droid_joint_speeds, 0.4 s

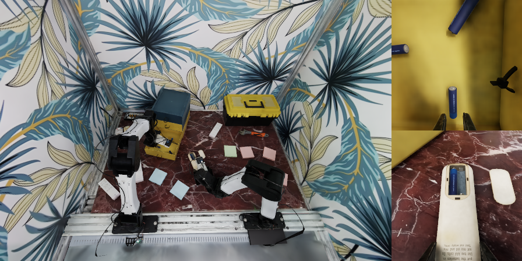R joints 61 109 37 29 32 25, 269 1 14, 75 28 -60, 36 -93 1, 44. L joints -5 119 91 -55 6 105, 414 251 52, 8 -12 -99, -93 35 -11, 18. Camera -113 76 901, 60 -6 -80, -3 -100 5

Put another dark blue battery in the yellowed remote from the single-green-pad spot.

[0.00, 0.00, 0.00, 0.00, 0.00, 0.00, 1.00, 0.00, 0.07, -0.04, 0.15, 0.00, 0.00, 0.81]
